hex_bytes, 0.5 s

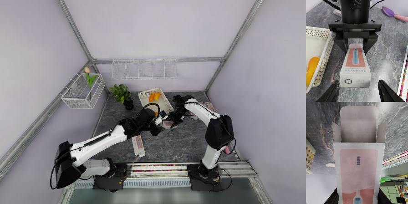R 122 656 322, -47 84 -28, 49 -2 -87, 48. L 48 577 277, 66 67 34, 48 -3 -88, 57. Camera 791, 0 77 64, 100 0 0

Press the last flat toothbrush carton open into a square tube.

A3087966278A9E456097C65D7837A591E6D15A4028
